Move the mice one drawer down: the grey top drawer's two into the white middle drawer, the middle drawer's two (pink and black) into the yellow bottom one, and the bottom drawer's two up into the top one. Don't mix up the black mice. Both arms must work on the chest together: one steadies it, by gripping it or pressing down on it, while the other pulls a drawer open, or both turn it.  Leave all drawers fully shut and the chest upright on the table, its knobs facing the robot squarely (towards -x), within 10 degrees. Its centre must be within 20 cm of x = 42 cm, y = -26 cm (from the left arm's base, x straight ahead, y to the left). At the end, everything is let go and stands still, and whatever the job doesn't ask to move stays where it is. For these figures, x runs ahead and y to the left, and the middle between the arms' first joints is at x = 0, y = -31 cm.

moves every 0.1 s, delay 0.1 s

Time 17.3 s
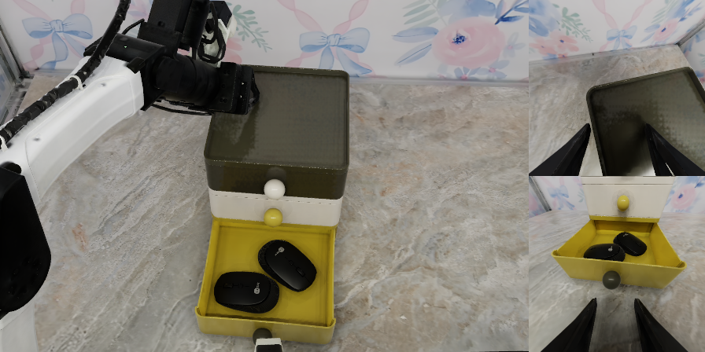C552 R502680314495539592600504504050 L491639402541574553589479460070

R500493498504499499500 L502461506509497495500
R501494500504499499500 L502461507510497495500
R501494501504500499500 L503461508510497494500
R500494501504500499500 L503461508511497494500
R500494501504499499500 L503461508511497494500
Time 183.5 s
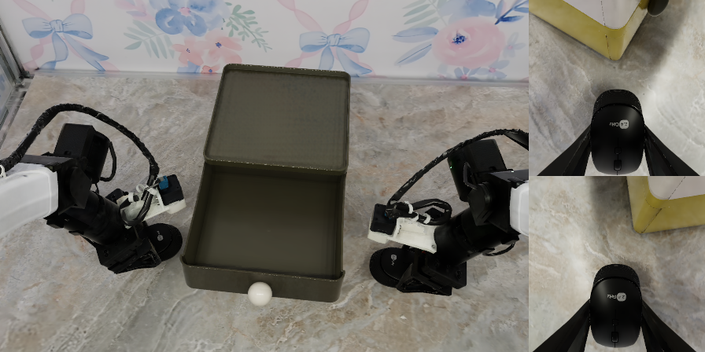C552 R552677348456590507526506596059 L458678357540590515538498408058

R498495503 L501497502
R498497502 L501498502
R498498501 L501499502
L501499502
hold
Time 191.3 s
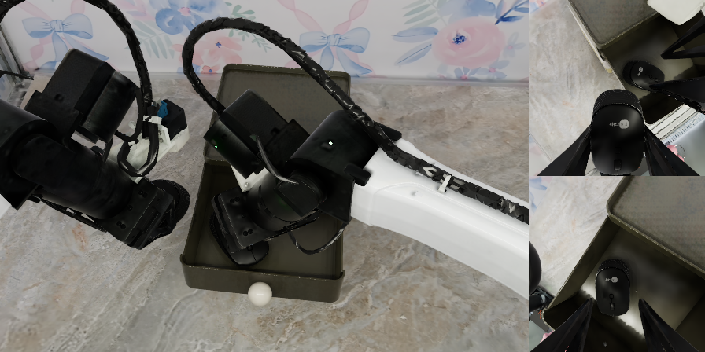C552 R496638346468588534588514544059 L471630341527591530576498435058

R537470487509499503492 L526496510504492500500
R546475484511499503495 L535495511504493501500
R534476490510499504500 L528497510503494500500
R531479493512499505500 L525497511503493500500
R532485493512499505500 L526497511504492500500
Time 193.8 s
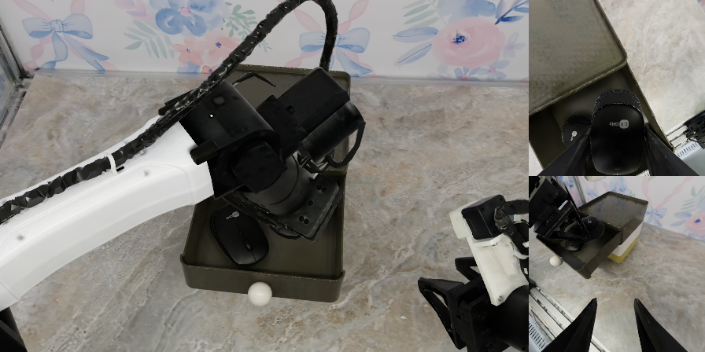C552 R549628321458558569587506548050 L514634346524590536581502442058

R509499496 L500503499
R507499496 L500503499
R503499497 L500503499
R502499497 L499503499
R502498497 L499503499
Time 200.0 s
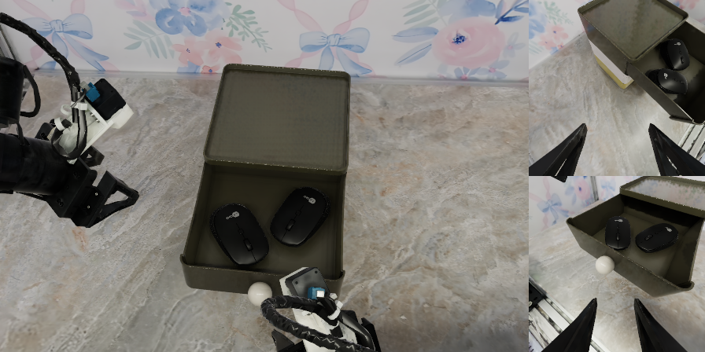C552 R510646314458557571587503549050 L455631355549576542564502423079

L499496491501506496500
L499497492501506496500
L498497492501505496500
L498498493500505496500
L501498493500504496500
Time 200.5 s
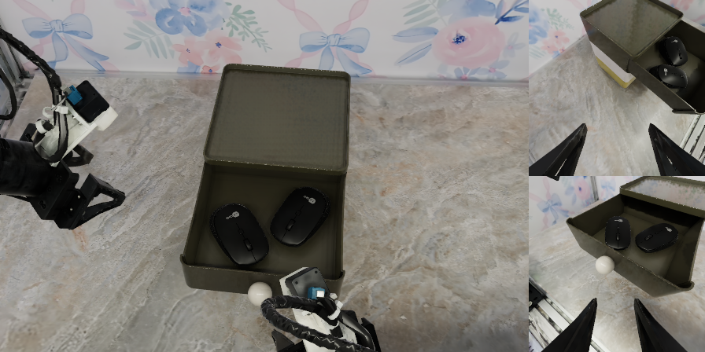C552 R510646314458557571587503549050 L451630355551574543561503421079

L504499493499504497500
L506499494499504497500
L506499494498503497500
L506499494498502497500
L506499495498502496500
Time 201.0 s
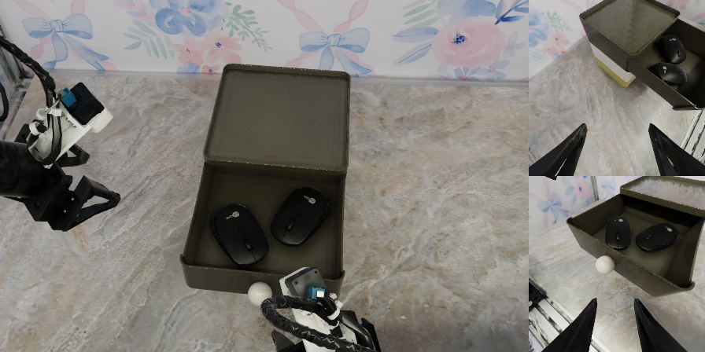C552 R509646314458557571587503549050 L451630354553574543560504420079

L505499496498501497500
L503499497
L502499498
hold
hold
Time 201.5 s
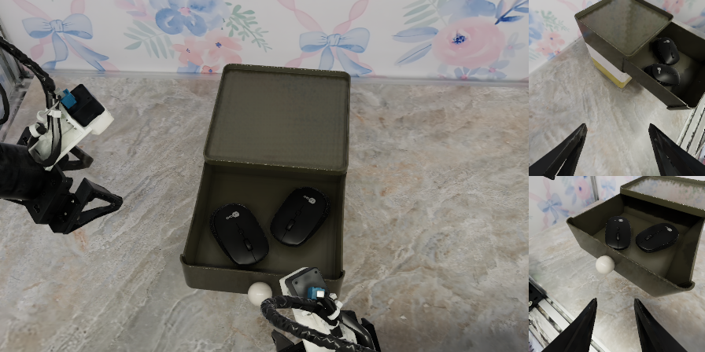C552 R509646314458557571587503549050 L452630353555573540559501419079

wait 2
R501500514
R501500528
R502499540
R498496542
R496494540501496502500
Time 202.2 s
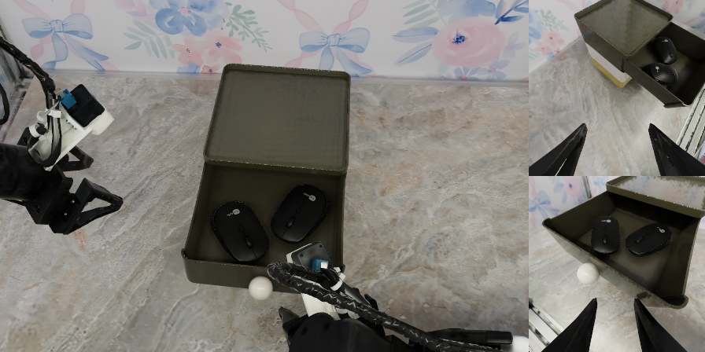C552 R512647323462559571589503546050 L452630353555573540559500419079

R496494541502495501500
R495494542502495501500
R494494544502495501500
R493491545502495502500
R491485546503495504500
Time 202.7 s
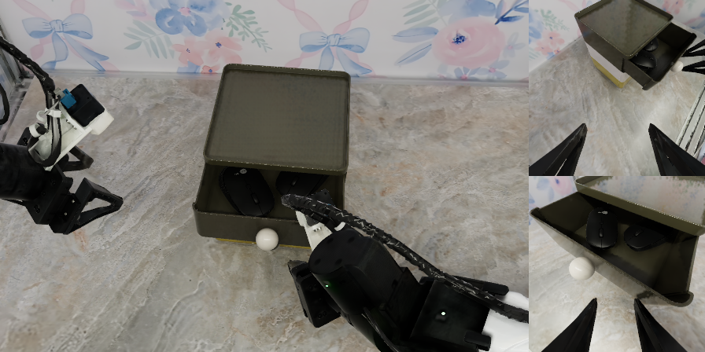C552 R515651340463562570589502545049 L452630353555573540559500419079

R489480547505495505500
R489479547505495505500
R489479547506495505500
R489479533506495506500
R488478520506496506500
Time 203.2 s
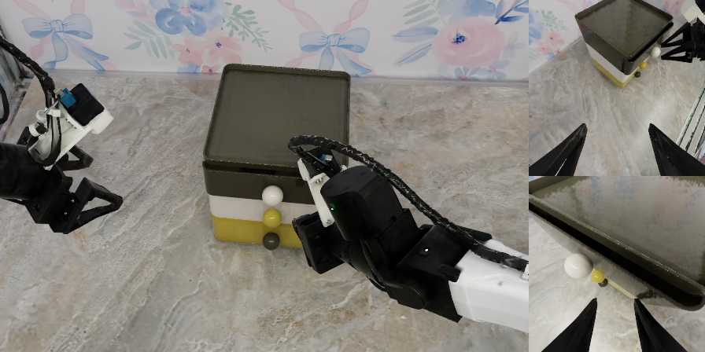C552 R517652357463564568589502546049 L452630353555573540559500419079

R487479509506496505500
R489479508506497505500
R492480493505498505531
R493481479505499505531
R499481473505501504517
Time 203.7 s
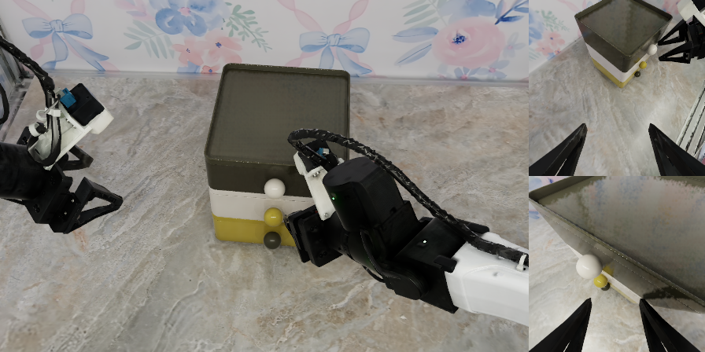C552 R515651357459562567587504550072 L452630353555573540559500419079

R511486467504502503500
R519492466502503502500
R524499468501504500500
R519501478500504499500
R517503482499504499500
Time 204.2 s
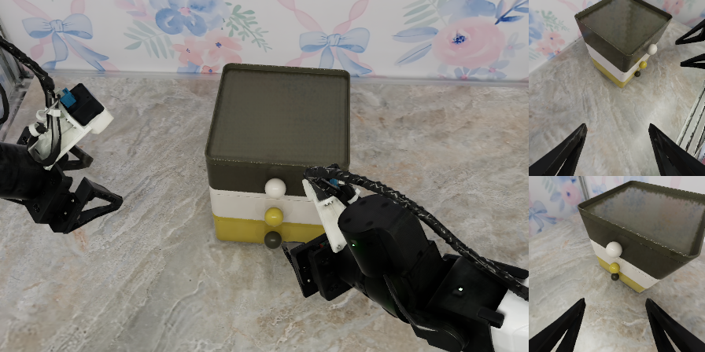C552 R517645344455557569585504552080 L452630353555573540559500419079

R516504484499504498500
R516505482499503498500
R515502485500503499500
R514502488500503499500
R513503490499503499500
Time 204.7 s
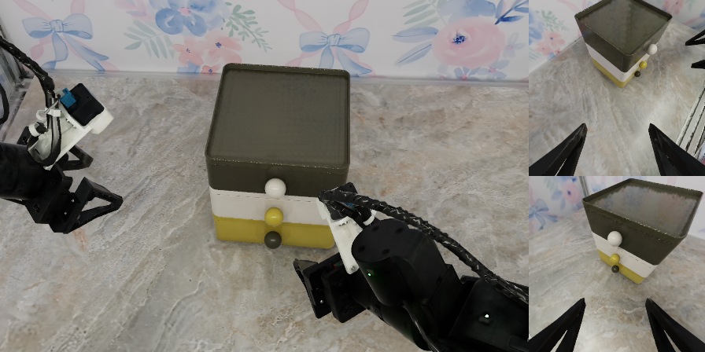C552 R520645338456557570586504551080 L452630353555573540559500419079

R512504490499503499500
R512504490
R511504490
R510503492
R509503495
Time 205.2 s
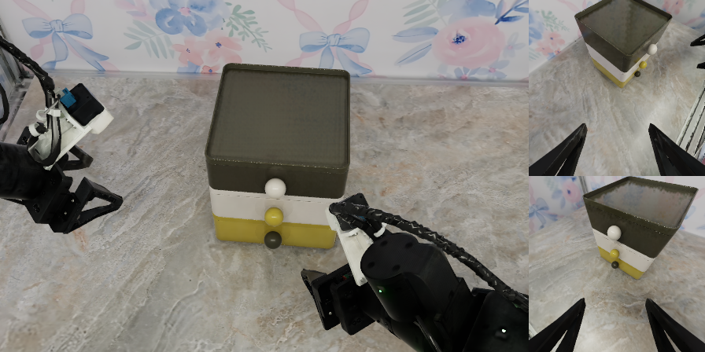C552 R522645335456557570586505550080 L452630353555573540559500419079

R508503497
R507503498
R506503498
R506502498
R506502498
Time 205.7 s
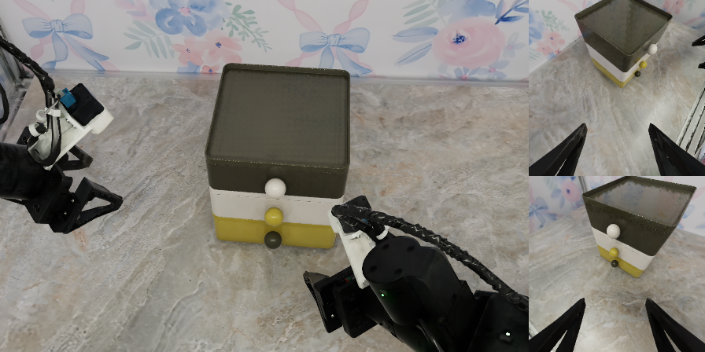C552 R523646334457557570587504550080 L452630353555573541559500419079

R505502498
R503501499
hold
hold
hold
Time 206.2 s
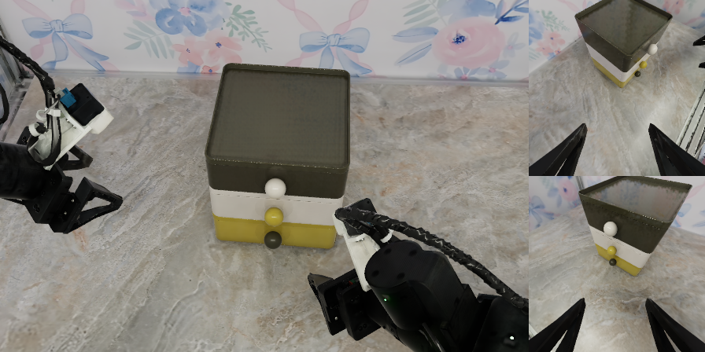C552 R524646334459558570587504548080 L452630353555573541559500419079

hold
hold
hold
hold
hold
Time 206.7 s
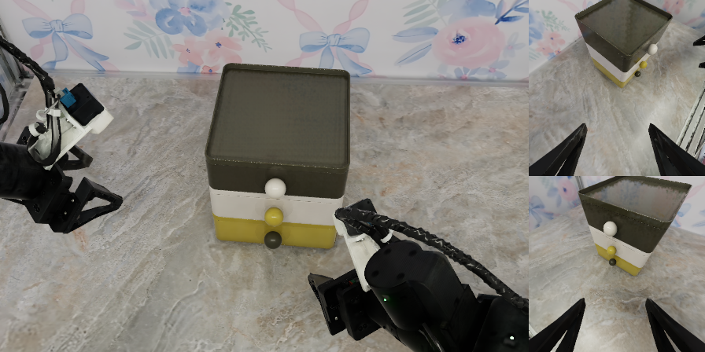C552 R524646334459558570588504548080 L452630353555573541559500419079

hold
hold
hold
hold
hold
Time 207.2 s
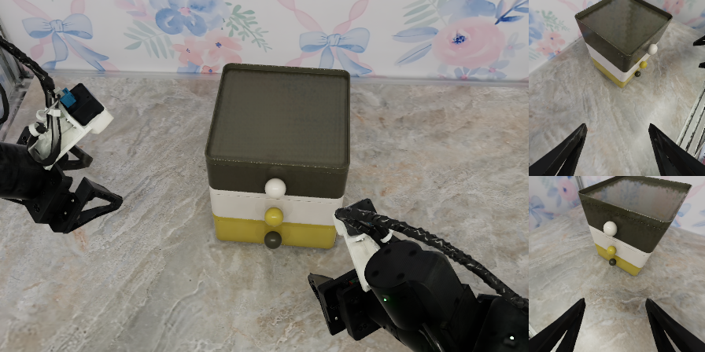C552 R524646334459558570588504548080 L452630353555573541559500419079

hold
hold
hold
hold
hold
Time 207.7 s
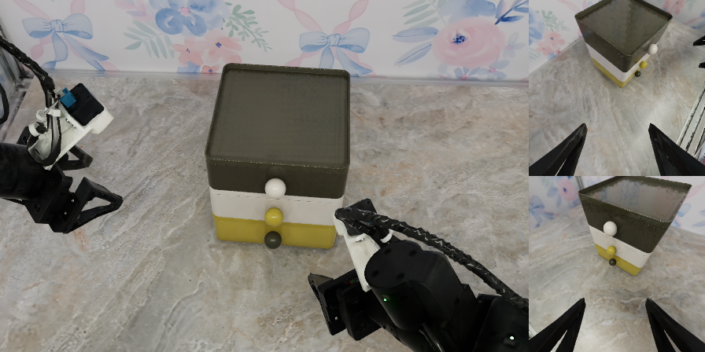C552 R524646334459558570588504548080 L452630353555573541559500419079

done
